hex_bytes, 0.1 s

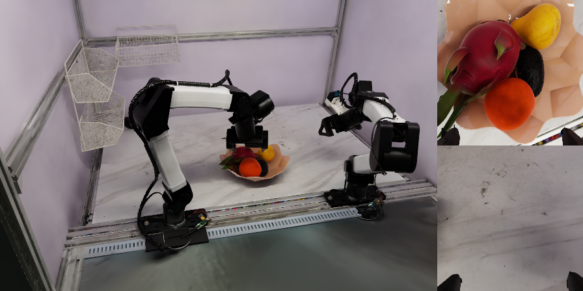R 417 592 1109, -31 71 63, 90 -1 45, 90. L 100 592 967, 16 89 43, 98 -10 -16, 85. Camera 742, 0 51 86, 100 0 0

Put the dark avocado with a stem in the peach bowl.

8097F67FA8098037F504F84079D81982981C7E5174
